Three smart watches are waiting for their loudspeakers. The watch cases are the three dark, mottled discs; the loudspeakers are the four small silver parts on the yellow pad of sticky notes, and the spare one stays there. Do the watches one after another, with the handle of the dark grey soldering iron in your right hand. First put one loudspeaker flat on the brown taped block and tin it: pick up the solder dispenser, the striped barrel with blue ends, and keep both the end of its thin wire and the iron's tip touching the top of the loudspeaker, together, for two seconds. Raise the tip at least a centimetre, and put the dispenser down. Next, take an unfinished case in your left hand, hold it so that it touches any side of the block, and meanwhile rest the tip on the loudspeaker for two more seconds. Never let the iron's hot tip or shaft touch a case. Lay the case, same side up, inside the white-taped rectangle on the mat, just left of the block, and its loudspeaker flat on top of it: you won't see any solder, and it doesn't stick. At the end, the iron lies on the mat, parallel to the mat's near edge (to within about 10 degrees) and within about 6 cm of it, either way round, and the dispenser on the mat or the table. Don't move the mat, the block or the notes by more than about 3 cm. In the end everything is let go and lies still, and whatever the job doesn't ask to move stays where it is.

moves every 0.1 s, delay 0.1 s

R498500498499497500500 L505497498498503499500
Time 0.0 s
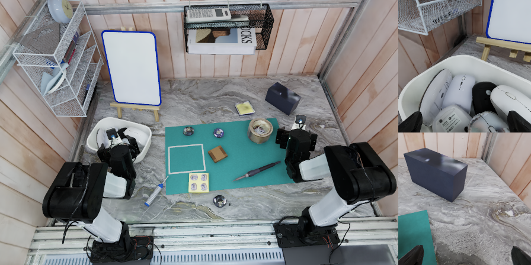C556 R586697386535535587594486468088 L409693375455525586589509544088

R496499497498493501500 L510493497497507498500
R491498493496485502500 L523483492493516496492
R487494490496479502500 L535477487489524495492
R482494487494473502493 L549480481481533495489
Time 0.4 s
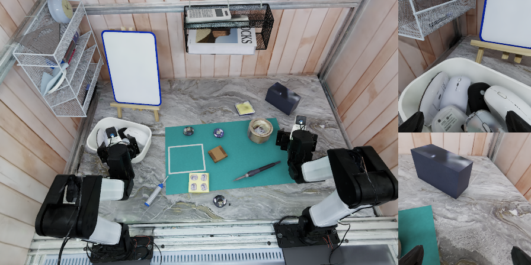C556 R585697385528537589596486476088 L412687374462527589593508537083

R476498486492469502493 L558489478474540497493
R473502485490467501492 L565505476468545500489
R470505483488465501500 L569519471464547502492
R469506481487464500495 L570528466463549505489
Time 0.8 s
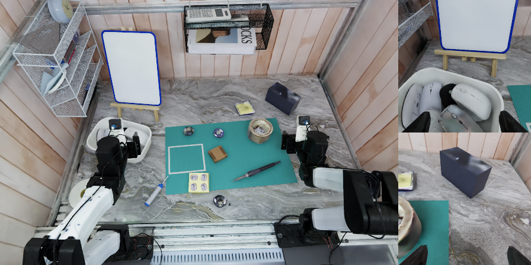C556 R582693381505542591599487500079 L427676370495540592600507502069

R470502482488464500500 L571527463466549507493
R470497484490463500495 L569522463470549509489
R470496483491463499500 L567518462473549511492
R469497480491463499494 L563514463476548513489
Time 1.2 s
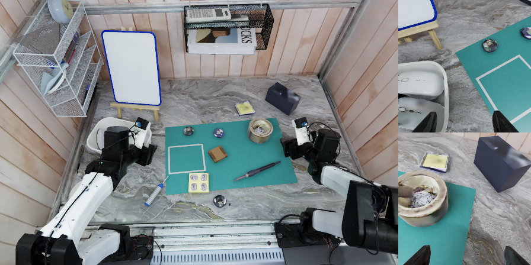C556 R577694376478552583594489532073 L448682362530567568589507454055

R469496478491463498500 L560510463479548515493
R471497477491464498494 L558514463481547517489
R473498476491464498500 L555518463483546519492
R474500474490465498495 L549529465486543519490
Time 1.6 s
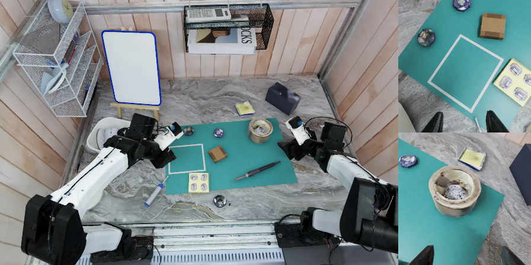C556 R571692373456559567578489561066 L469686354543584533556504417041

R474499472490465497500 L542536468489540519494
R475498471491465497495 L530537475493532517494
R475498470491465497500 L522533483496526514500
R474498469491465496494 L513522491499518510500
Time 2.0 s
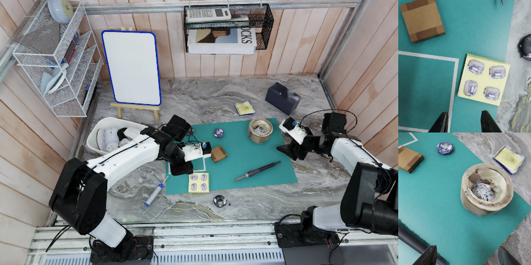C556 R566692368442567546555490583060 L484698344535594505518499402032

R474498468491465496500 L508513496501512507500
R475499468492466495495 L504505499501507504500
R478502469492467495500 L502500501501504502500
R480506468493467493495 L502499502501503501500
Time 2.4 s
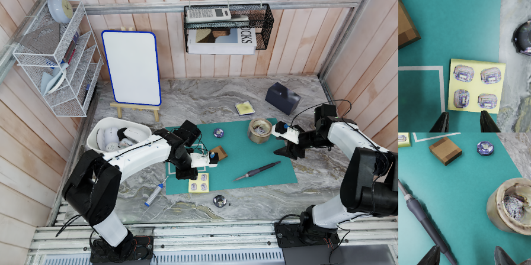C556 R560692363436573523524491597053 L486703342529596501507499400031

R483509469493467492500 L501499502
R484511470494468492494 L502499502
R486513471494468491500 L501499502
R488513473495471492500
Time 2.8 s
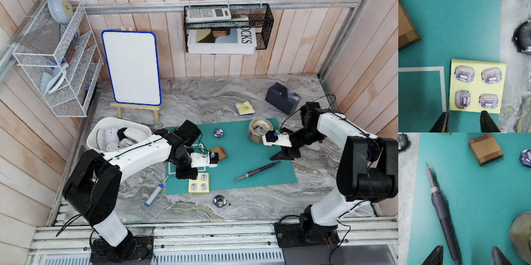C556 R554695358439579500491493599047 L487703343529596501505500400031

R490512476495474493500
R494508480496481494500
R497504483496486496500 L499500498
R499500486495492497500 L499500498
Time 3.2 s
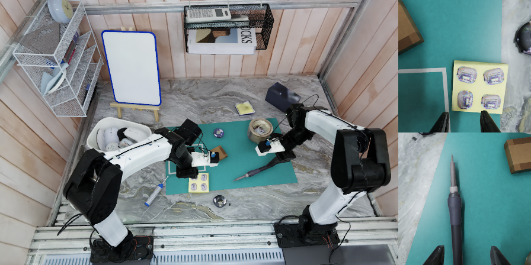C556 R551700353446583486467494594046 L487703343529596501504500400031

R500498488495495498500
R500498490494497499500
R500497490494498500500
R499497490494499500500
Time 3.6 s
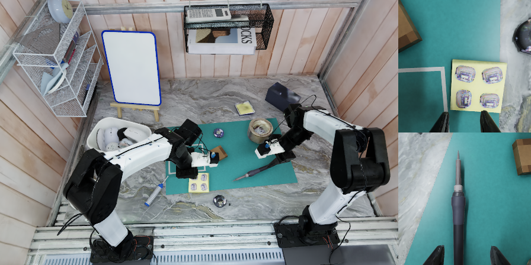C556 R551700353448584485463494593046 L487703343528596501504500400031

R499497490494499500500
R499497491494499500500
R499498493495499500500
R499499494497500500500
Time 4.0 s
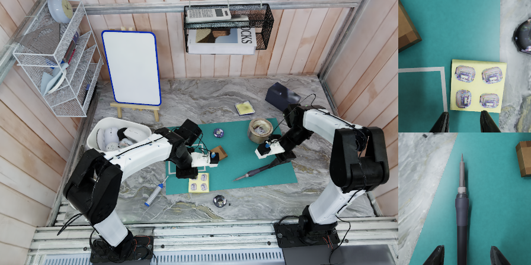C556 R551700351449584481462497592046 L487703343528596501504499400031

R500499496
R500500498
hold
hold
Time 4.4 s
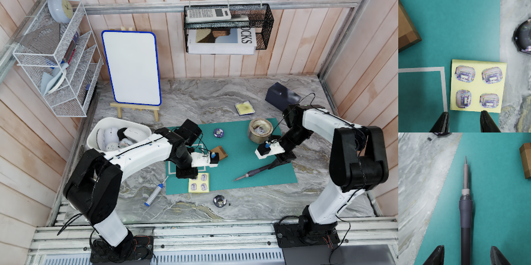C556 R551699350449583479461499592046 L487703343528596501504499400031

hold
R499507499500500502500 L500506501
R498515498499501503500 L499511502500501500500
R497524498498501504500 L498518502500502500500
R496529501499501505500 L497523502
R495527504500500505500 L497523501
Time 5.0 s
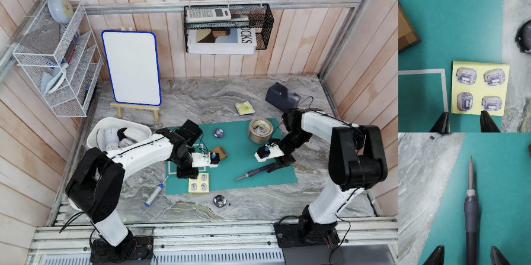C556 R550704348448582476461502592046 L487705343528596500503500400031

R496523506502500505500 L498521500500502500500
R496517507503500504500 L499517501
R497514506503501504500 L498514501
R498511505502501503500 L497512500
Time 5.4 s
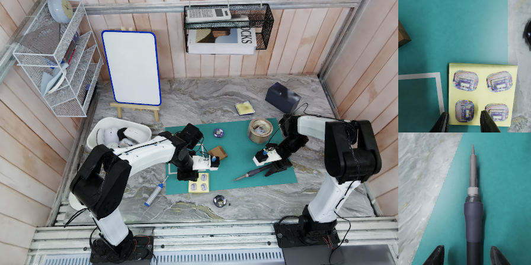C556 R550710348447581475461502592046 L487710343528596500501500400031

R498509505502501503500 L497511499
R498506504 L497510499
R499505503 L497509498
R499503502 L496508498
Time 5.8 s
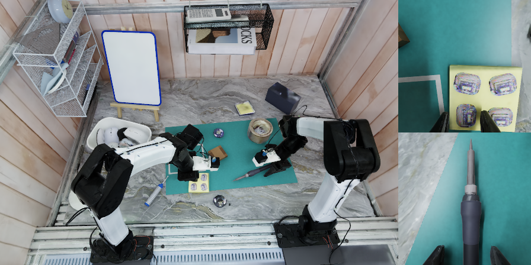C556 R549712349446581476461501592046 L487711344528596500501500400031

R499503502 L496507497
R499503502 L496507497
R499503501 L496507497
R499502501 L496505498
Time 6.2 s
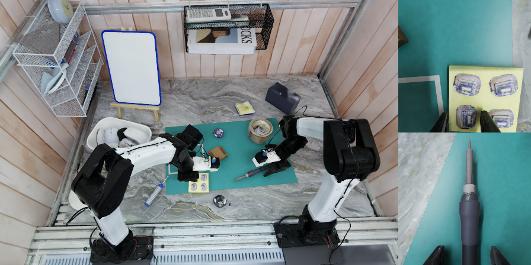C556 R549713349445580477461500592046 L487712343528596500500500400031

L498503500
L499501501
hold
hold
